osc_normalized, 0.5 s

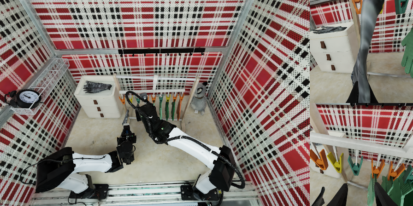R 355 11 338, 93 30 -23, 31 -95 0, 41. L 290 113 203, 98 21 -3, 21 -97 -15, 6. Camera -122 -62 885, 67 1 -75, 1 -100 0

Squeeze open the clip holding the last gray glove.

[0.061, -0.141, 0.004, 0.028, -0.072, -0.036, 0.06, 0.103, 0.312, 0.196, 0.028, 0.025, 0.103, 1.00]
